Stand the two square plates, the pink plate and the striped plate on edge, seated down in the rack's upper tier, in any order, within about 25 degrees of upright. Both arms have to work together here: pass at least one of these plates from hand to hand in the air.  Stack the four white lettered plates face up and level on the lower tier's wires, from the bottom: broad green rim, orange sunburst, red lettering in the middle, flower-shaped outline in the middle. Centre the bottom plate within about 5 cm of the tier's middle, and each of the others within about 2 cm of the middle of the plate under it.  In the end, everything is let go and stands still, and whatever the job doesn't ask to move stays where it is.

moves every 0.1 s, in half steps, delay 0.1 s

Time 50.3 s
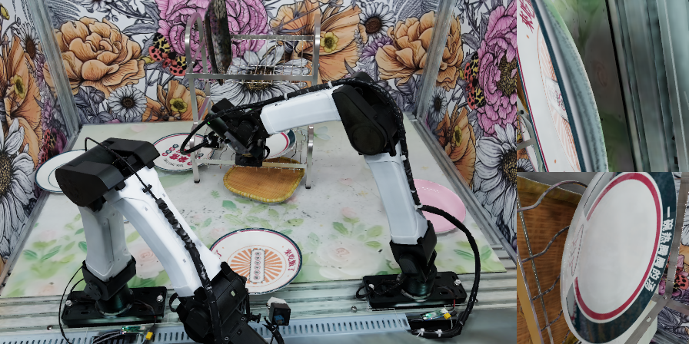C538 R493659483508562578509422561021 L490673384523557579487582445006

R564506466492518506500
R578502458490522507500
R573500462491520508500
R578506461490522507500
R582514461488524508500
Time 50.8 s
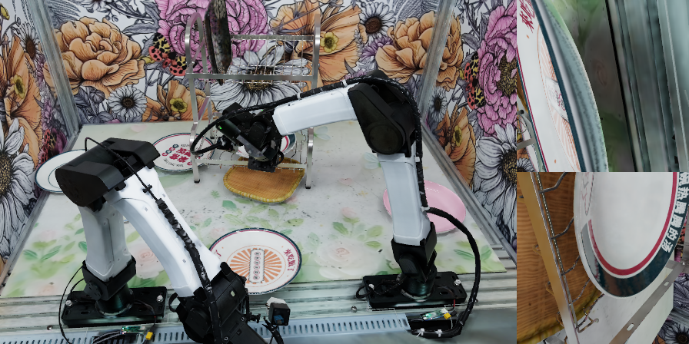C538 R504659477513565575517424563021 L490674384522557579486582445006

R588518459487524506500
R594518460485526506505
R596518463486528507505
R594518464486528507500
R596522460485528506500 L504496512501502504494
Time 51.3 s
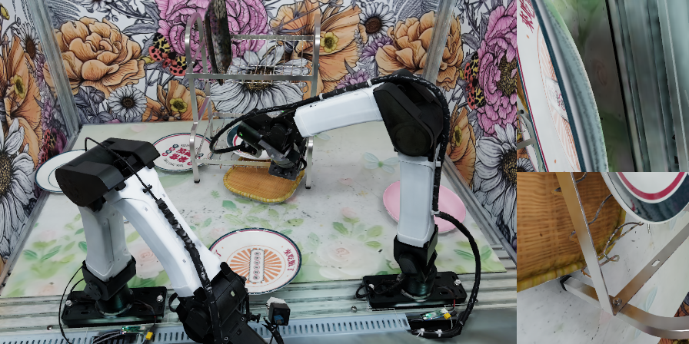C538 R520660469520570569528429564026 L490674384522557579486582445006

R596524460485526506500 L507490524
R594526460485526503500 L510486532502504506494
R594526460485526503505 L516474547499504503494
R592526461485528503505 L522466557498504501494
R594526460483528504500 L527460567498506501494
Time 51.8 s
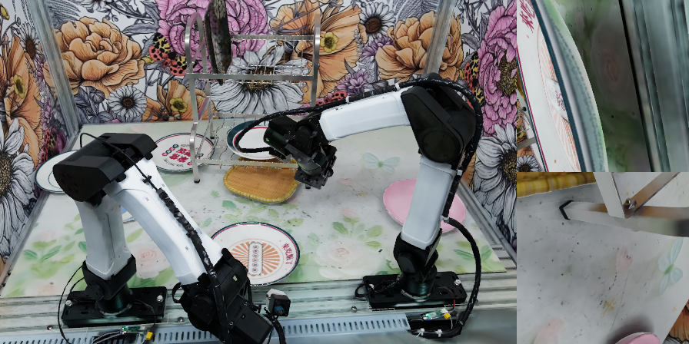C538 R538664461529575559542435563030 L489672391518559579483581444006

R591524459485526503500 L528456573501506502494
R585524458485526503500 L528454576503508501494
R581526459485524503500 L529450577504508499494
R559522466488518501500 L529460556505508497494
R553520468488516501500 L530458554505508497494
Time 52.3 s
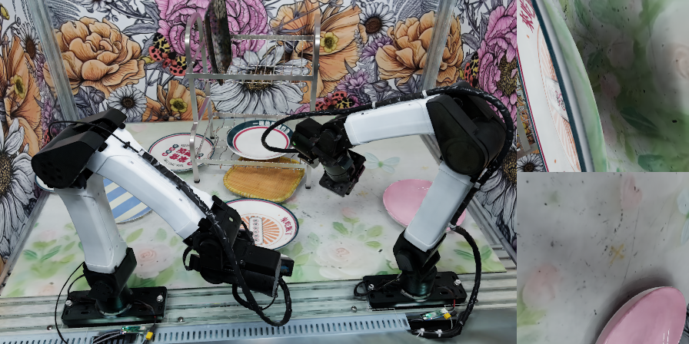C538 R554667455534579550553439559030 L490665407514561578483579441006

R552518469488516501500 L529458563505508497494
R561520468487518499500 L528450580504504492494
R547516473490514500500 L529456560503504491494
R542518473489512498500 L531458556502508489494
R540518473489512498500 L535458561500508490494
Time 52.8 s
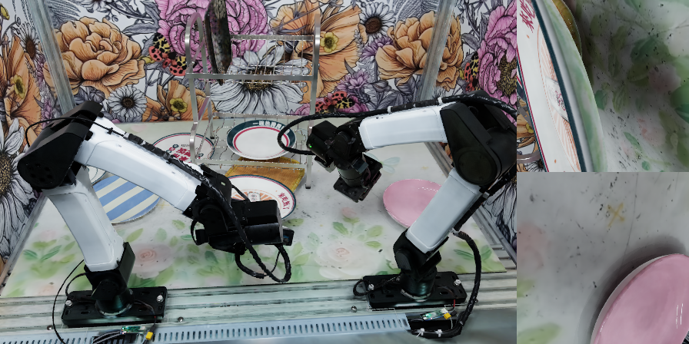C538 R561668452537581546558442557030 L489661419510560579480579442006

R546518471490516500500 L533450577500506486494
R536514475490512500500 L536454560500506483494
R535514476490512500500 L544450560502510482494
R535514476490510500500 L548444566502510479494
R538516474489512498500 L548436584505508475494
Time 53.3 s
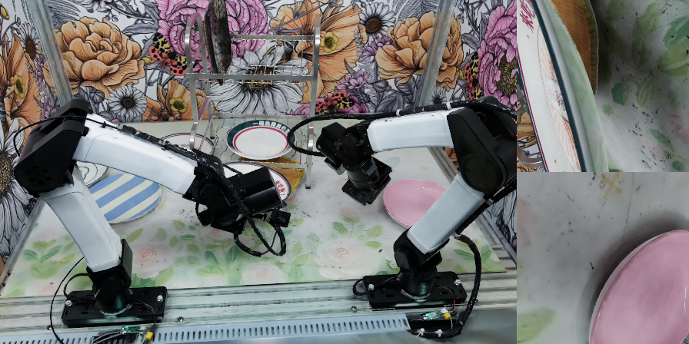C538 R566669450539582542562443554030 L487659430506562578476577441006

R530514477489508498500 L550434570507508471494
R526514477489508498500 L554434572507512471494
R526514477489508498500 L556434581507514471494
R529514475489508498500 L551430599508512470494
R526512477492506498500 L556432581511510470494
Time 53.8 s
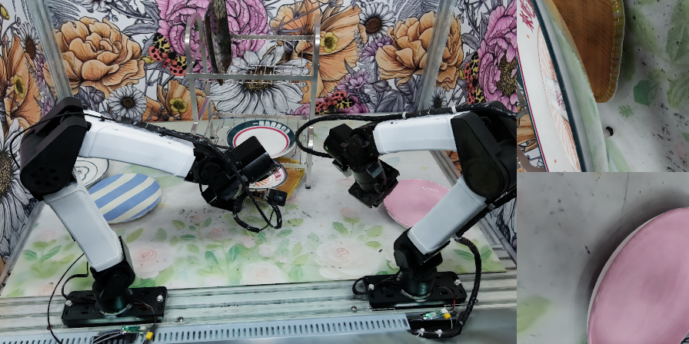C538 R570670448540583539565444551030 L485656443504565576477575438006

R524512479492506498500 L558442581512514472494
R522512480491506497500 L556448588512516475494
R524512479489506498500 L551448606513514474494
R520512479489506498500 L551440591515512473494
R521512478489504498500 L556438592518514470494
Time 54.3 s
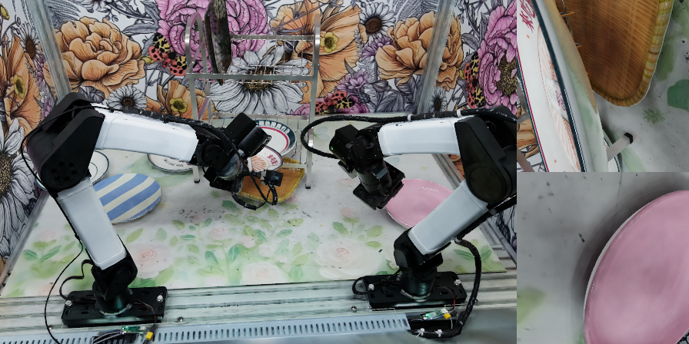C538 R573671446541583537568445549030 L483656458504567574478573436006

R520512479491504497500 L558438598518516470494
R521514478491504497500 L554442613520514472494
R524512479489506498500 L550446621521514474494
R524512479489506498500 L552448622522516472494
R521512481489504498500 L557442597522518472494
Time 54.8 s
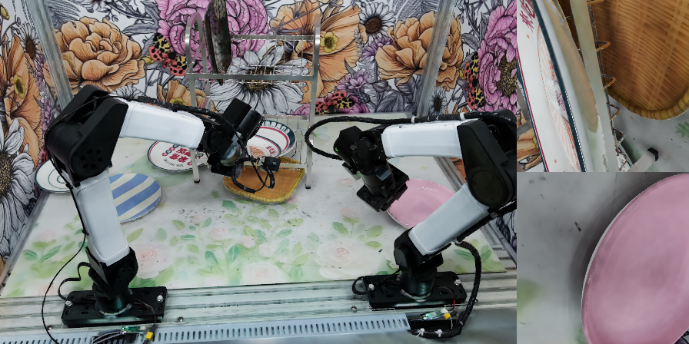C538 R575671445541584536569445547030 L482658471505568573477572434006

R515512480491502497500 L557442594524518471494
R512510482491500497500 L560440595527518472494
R510510483491500497500 L561444599527516472494
R510508486491500497500 L560448597527514472494
R510510486489500495500 L558440577528514474494
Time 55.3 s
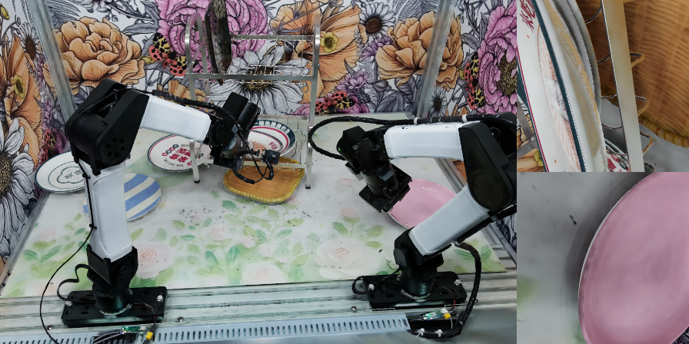C538 R576672444542584535570446546030 L483662482508569572477571434006

R508508487491500497500 L558438570528514474494
R508508490493500497500 L556438568526514475494
R504506492 L553438566526512475494
R502504496 L551442564526512475494
L550446558525512476494
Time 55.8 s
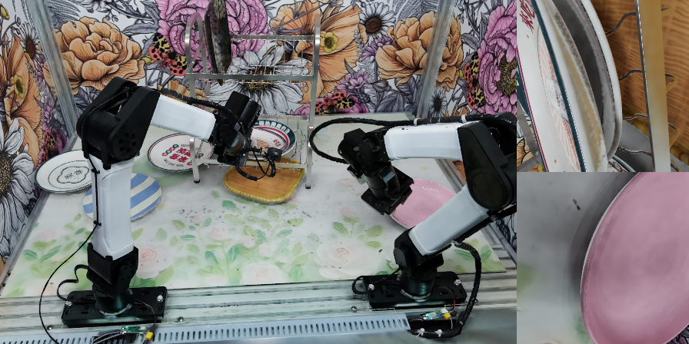C538 R577673442543585532569447548030 L485664488511568572477573435006

L550446555525512476494
L550448555523512477494
L549452554521512478494
L547452550522512480494
L545456547521512481494
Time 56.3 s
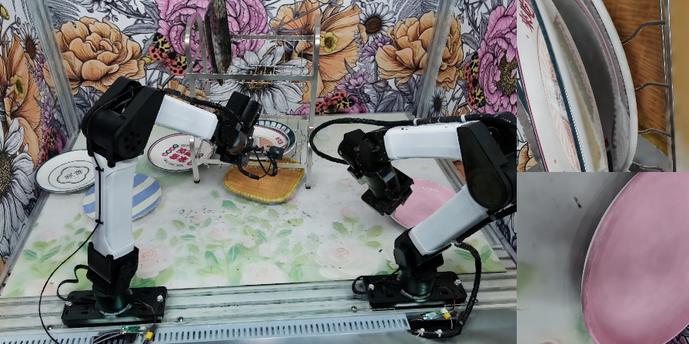C538 R577673442543585532569447548030 L487664490512567573477574436006

L543458545521512481494
L541458542518512480494
L540458540518512480494
L539456539518510480494
L538456537518510483494
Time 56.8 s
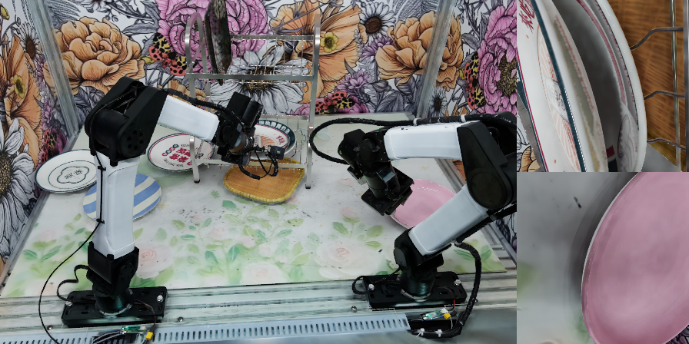C538 R577673442543585532569447548030 L487665491513566574478575437006

L538456537518510483494
L538456537518510483494
L534456532518510483494
L529456528518506483494
L523458526517504486494
